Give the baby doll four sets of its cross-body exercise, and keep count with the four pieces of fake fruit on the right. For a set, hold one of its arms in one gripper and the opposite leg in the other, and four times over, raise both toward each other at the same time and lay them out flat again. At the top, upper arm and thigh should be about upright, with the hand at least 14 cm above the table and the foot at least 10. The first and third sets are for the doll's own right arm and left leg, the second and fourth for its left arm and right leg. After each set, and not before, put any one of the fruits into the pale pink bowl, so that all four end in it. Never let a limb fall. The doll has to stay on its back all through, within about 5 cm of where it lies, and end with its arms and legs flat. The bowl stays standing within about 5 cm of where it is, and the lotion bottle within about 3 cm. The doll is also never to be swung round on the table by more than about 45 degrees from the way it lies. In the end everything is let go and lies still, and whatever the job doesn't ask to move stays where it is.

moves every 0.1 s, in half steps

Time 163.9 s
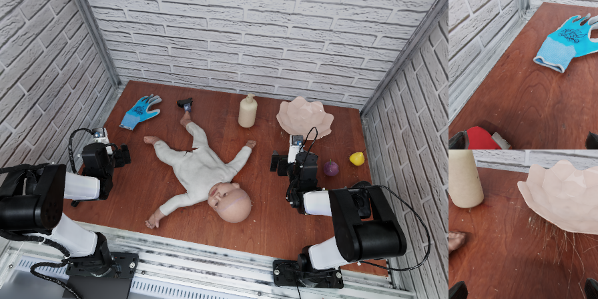C556 R559687375498540592600496503090 L397691380476545586597506524090

R503498481 L504496479
R504494461 L506492460497500499500
R499488454488506503500 L516490451486496493500
R494480461477512508500 L522486457476492486500
R476480486466518511500 L538486481465490481500
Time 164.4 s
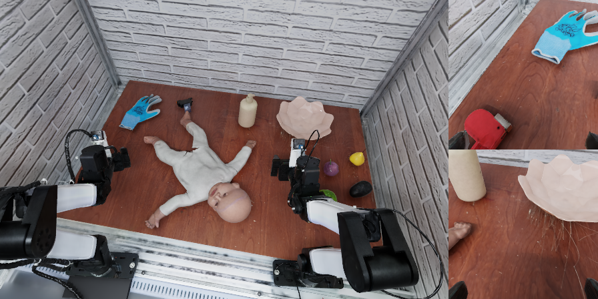C556 R558684369499544590600498502090 L400688374477550583597504524090

R466486507457522512500 L544488500454486477500
R458502514451526513492 L548494509449484475500
R460518509446530511492 L547506503446482476500
R463534501443532510491 L547528492441480476493
R464532498445532509495 L547536488437480478493
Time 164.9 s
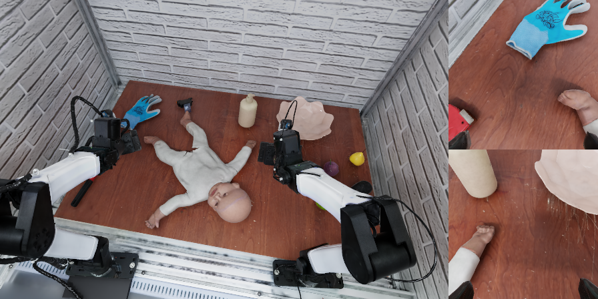C556 R546681375503566575599506492079 L412682381483572568596496529085

R466526498448532510493 L545528489440480479493
R464520498449532509495 L547518492445480479500
R462518499449530509493 L551514492446482476500
R462518497451530509495 L554514489446484476500
R459514501449528509500 L556512493445484474500
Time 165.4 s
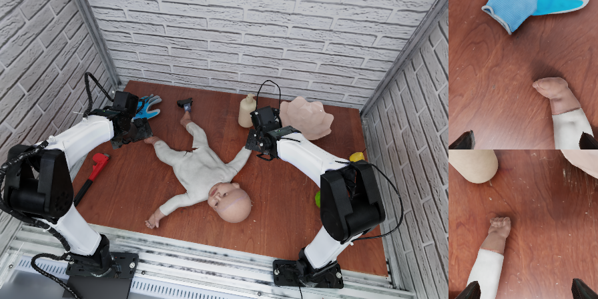C556 R536682380507584554596508474069 L422683387489590543592492539080

R455512503449528509500 L556510497443484475500
R452512502448526512500 L556508497444486477500
R459514492452522510500 L550508489446486478500
R471516480457518506500 L539510474453490484500
R479514477462514504500 L531510471459490488500
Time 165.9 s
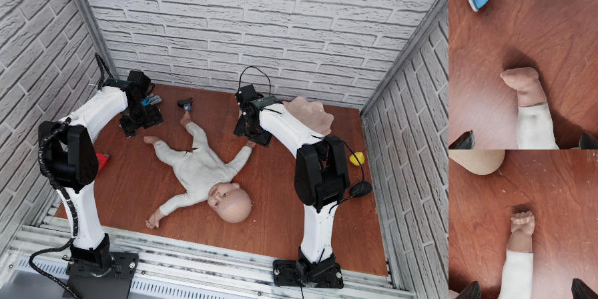C556 R527682387506594535592509461069 L431682394500597522588490547080

R480510480469512503500 L525510473465492490500
R482508484473510503500 L522508481470494492500
R485508487477508502500 L519508483473496493500
R487508486478508501500 L516506482476496495500
R488508488478506501500 L515506485478496495500
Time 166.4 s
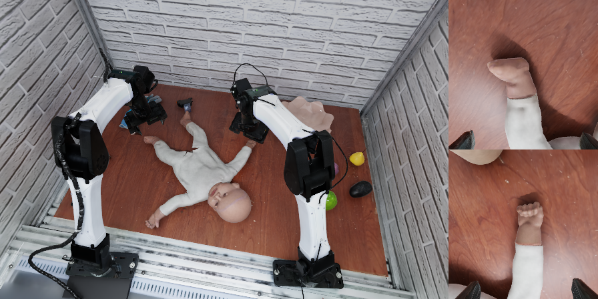C556 R523683388505597523589506455069 L435683395506599510586490550080

R487508490480506500500 L514506487478496495500
R489508490480506500500 L513506485479496496500
R495508485484504498500 L509508481481496497500
R500508480486502498500 L505508476485498500500
R502508479488502499500 L503508477487498499500
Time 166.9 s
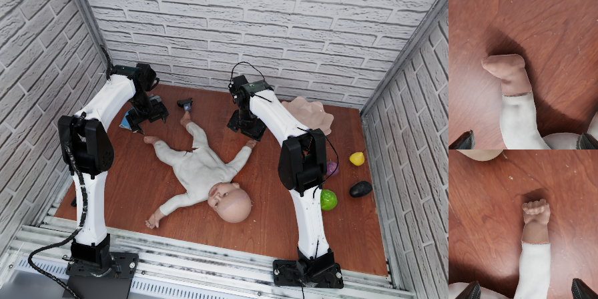C556 R522683389504598518588505453069 L436683396508600506585491552080

R502506484490502498500 L503506481489498500500
R501506487493502499500 L503506481489498500500
R500504491 L501506482490498502500
R499504494 L502506486492500501500
R498504496 L503504492494500501500
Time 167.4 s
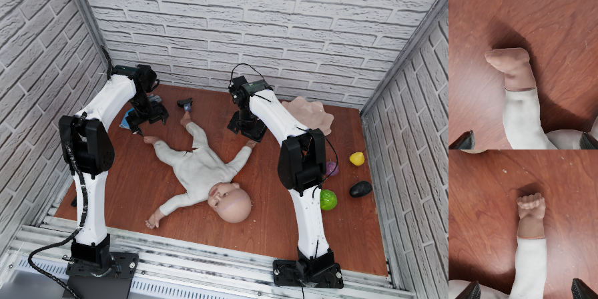C556 R522683387504599515587503452069 L437683394507600502585493553080

L502502495
L499500498
hold
hold
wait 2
R498520505 L507522501
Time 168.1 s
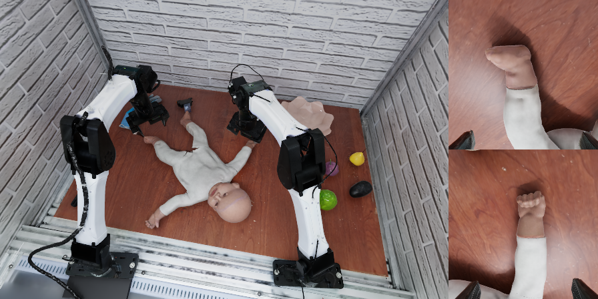C556 R522684387504599514587503452069 L437683394507600501585494553080

R496542506 L514542502
R503566497 L516566491
R506580489 L515572485
R505556491 L512548492506500499500
R501536506508500503500 L509524509514500498500
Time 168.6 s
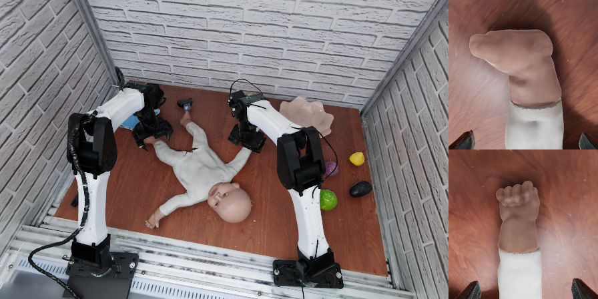C556 R523697384507599509588499452069 L439699388506600493585499553080

R496524515511500504500 L509508525520500495500
R499530512510500502500 L506514517516500497500
R501520506508500503500 L506504513514500498500
R502520505505500502490 L506500513513500499488
R502516505505500502490 L505500511512500497488
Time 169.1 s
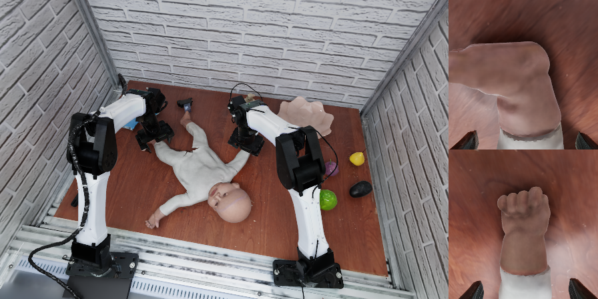C556 R523702385505599512588501452062 L439704389507600496585496553072

R502516504505500502494 L503500507510500498493
R504520500 L502502505508500499500
R504520500 L501500506508500499500
R504518500 L502500505508500499500
R504518500 L502504504508500499500
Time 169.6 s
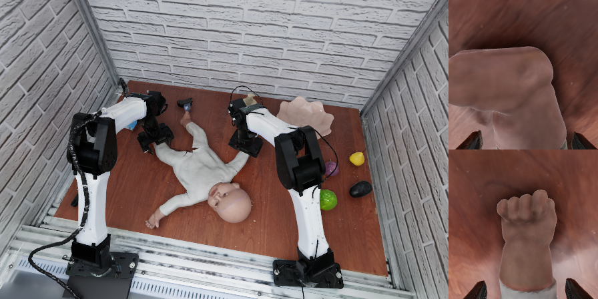C556 R523705385505599514587502452059 L439708389507600497585495553068

R506518499 L502500504508500499500
R506512499 L502494505508500499500
R506510499 L503486507508500499500
R507508497 L503484507508500499500
R507508497 L502484505506500499500
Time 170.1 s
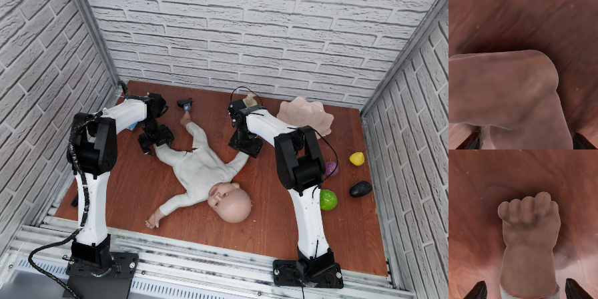C556 R522706385504599515587503452059 L439709389507600498585495553068

R506508495 L502484505
R506508495 L502484505
R507506497 L502488504
L498496501
hold
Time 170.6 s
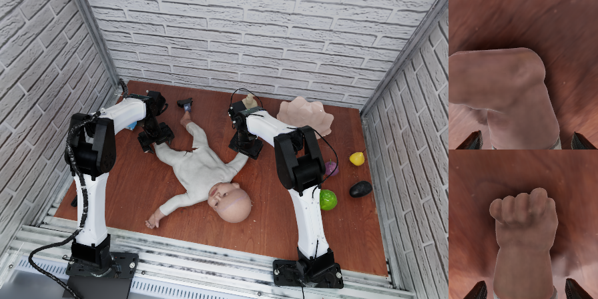C556 R523707385505599514587502452059 L440707390508600501585493552068

L497504499
hold
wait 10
R500498500500500500494 L500502500500500500494
R500498500500500500494 L500502500500500500494
R500498500500500500488 L500502500500500500488
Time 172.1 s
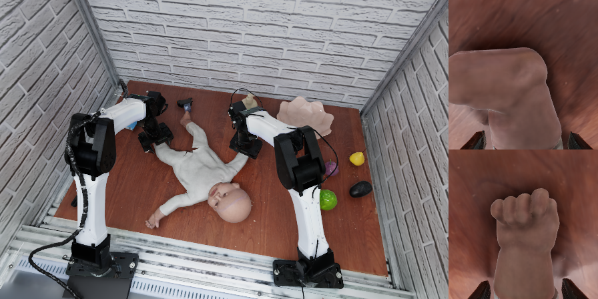C556 R523707385505599514588503452053 L440707390508600501585493552063

R500498500500500500488 L500502500500500500488
R500498500500500500488 L500502500500500500488
R500498500500500500488 L500502500500500500488
R500498500500500500488 L500500500500500500488
R500498500500500500488 L500502500500500500488
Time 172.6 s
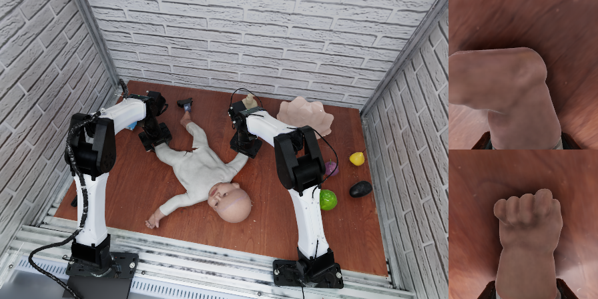C556 R523707385504599514588503452042 L440707390508600501585493552049

R498498501500500500494 L500502500500500500494
R498498501500500500494 L500500500500500500494
R499498503502500499494 L500500500500500500494
R499498503502500499504 L500500500500500500504
R499498503
hold
hold
R502498504
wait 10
R504484509506500495500 L496488502502500504500
R507470516514500492500 L492474501504500505500
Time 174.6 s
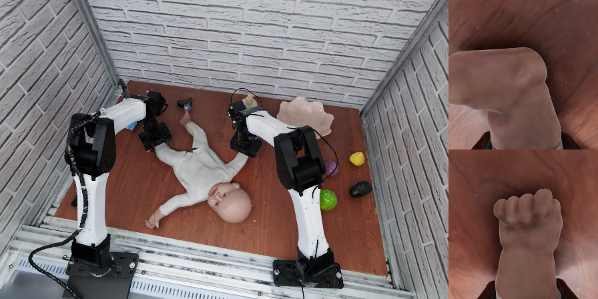C556 R523707385504599514588503452042 L440707390508600501585493552049

R512454521525502482500 L490460502509500509500
R517440523539502474500 L486446504513500514500
R517428519549502467500 L486428504518500520500
R516428512554504463500 L487416499521500521500
R514426507554506463500 L492410493521498521500
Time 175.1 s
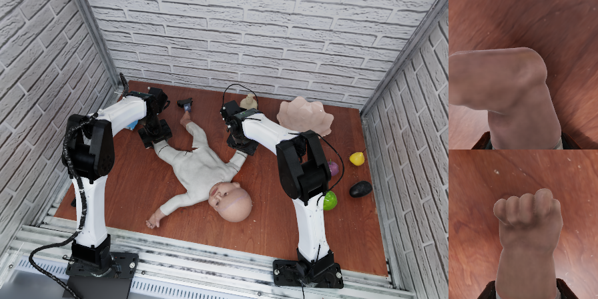C556 R522697385517592534589500455042 L439700390500600508586496551049

R513424501554506465500 L497410488519498522500
R511422495556508464500 L505414482518498520500
R509420490557508461500 L510416478518498520500
R506420484559508460500 L516420471518498520500
R505420482561508460500 L520424467518498520500
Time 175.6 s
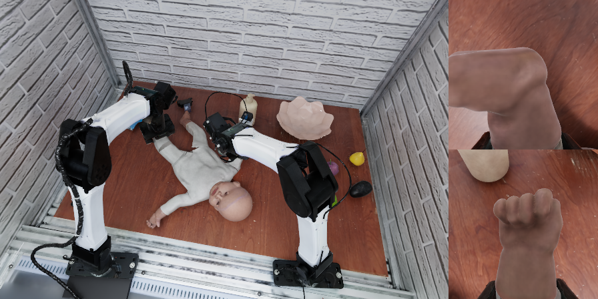C556 R518686380532574559590497456042 L442688388488597519586501550049

R501426478561508460500 L524432465517496519500
R500428476563510459500 L525442463519496518500
R499434474561510460500 L525452463518496516500
R497438469562508461500 L528458464518496516500
R499452472554508465500 L527468466515496513500
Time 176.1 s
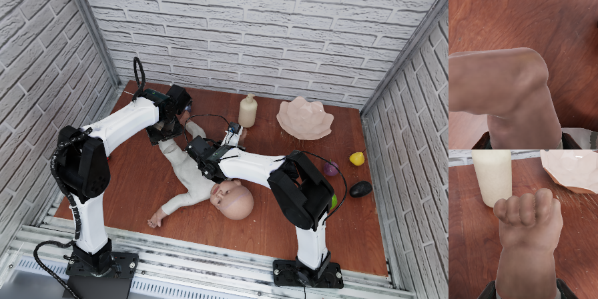C556 R513680374543547577589493455042 L448679383476592530586507551049

R502462475548508470500 L524476470511496510500
R510474487531510482500 L513486479505496502500
R516488497516510491500 L507494486498498496500
R525498511498510501500 L497502497492498488500
R529506520484508509500 L489508505488500483500
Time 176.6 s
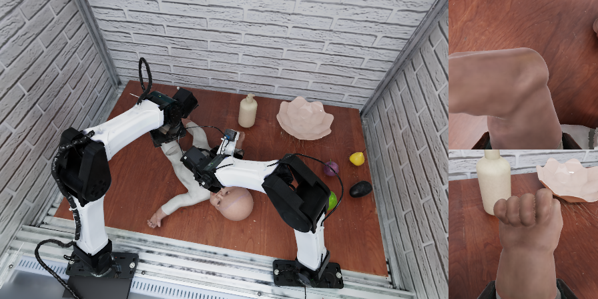C556 R513679372545540580588493454042 L450678381473591532585507552049

R528516529471506518500 L482518514484500479500
R531526534460504524500 L477524521481502478500
R530538533454500529500 L475534528481504478500
R526546530451498528500 L477540532482506480500
R523554527450498531500 L482548532482506480500
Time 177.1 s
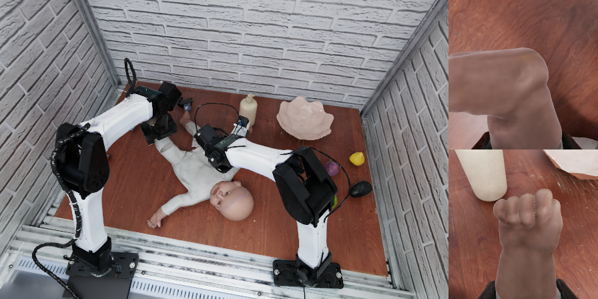C556 R518683379538565566588497453042 L443684386484596521584502554049

R521562523450498529500 L485552531482508480500
R520572520450498529500 L487556525482508480500
R515580515448498532500 L491558519484508479500
R509584505447498533500 L497558512484508479500
R503586497445498533500 L501560508484508479500
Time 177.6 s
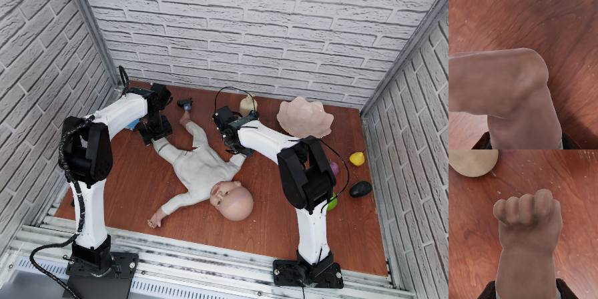C556 R522692385525586544588500452042 L440695390495599511584498554049

R499584487445496533500 L506558504484506479500
R492582482444496536500 L508556499484506479500
R489572481450494531500 L509544496487506482500
R490562483456494529500 L508534494488506483500
R491540491474494516500 L505518496493506490500
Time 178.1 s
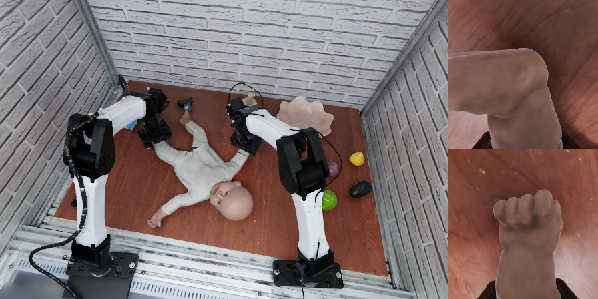C556 R524701386510597522587502450042 L439703390503600504584495554049

R496524500489494505500 L497506499498506496500
R498500505509494491500 L494486501503506503500
R502482510523496483500 L492472501508506507500
R506462508536498473500 L493454499512506512500
R509440505546500466500 L493434499516506517500
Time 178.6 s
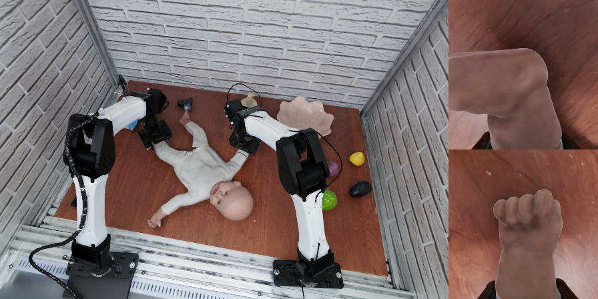C556 R523699387514595529588501453042 L439703390502600505584496554049

R507426497552502464500 L495418494521504521500
R507424492554504463500 L497408488521502521500
R505426487554504463500 L504410480521502521500
R506426484554506463500 L511414475518502520500
R504428479554508463500 L517420470517502519500
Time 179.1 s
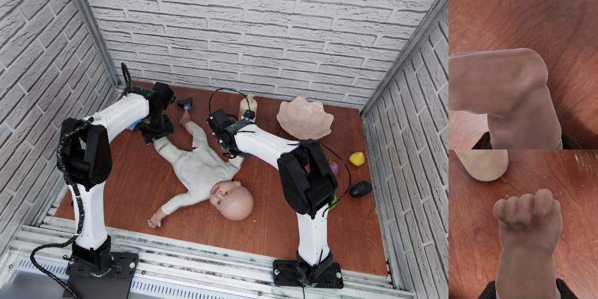C556 R519687382530578556590498456042 L441690389489598517586501552049

R503428477555508462500 L522426466516500517500
R501430473557508461500 L525434463516498517500
R499432472561508460500 L526442460516498517500
R498438470561508460500 L527452462516498517500
R497440469561508460500 L529460461516498517500
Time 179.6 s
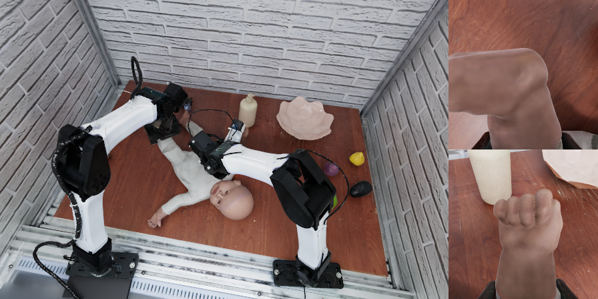C556 R515681376541555573589494455042 L447681385479594527586505551049

R498452470553508466500 L526468464513496514500
R499462474546508471500 L522476466511496510500
R510476487529510481500 L512488477503496503500
R516490497516510491500 L504496485498498496500
R525500511498510501500 L496504495491500489500
